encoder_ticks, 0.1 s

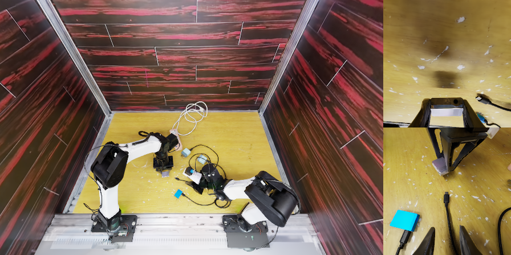R joints 43 83 15 31 -20 -14, 194 -41 49, 32 76 -57, 92 -38 0, 32. L joints -38 113 79 -64 7 -46, 247 91 42, -19 0 -98, 15 -99 -3, 39. Camera -128 -64 891, 63 1 -78, 0 -100 -1
2539,2989,2224,2397,1824,1894,32,1620,3332,2945,1324,2124,1524,39

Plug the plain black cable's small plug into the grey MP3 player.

2539,2989,2224,2397,1824,1894,31,1625,3299,2910,1361,2152,1341,32
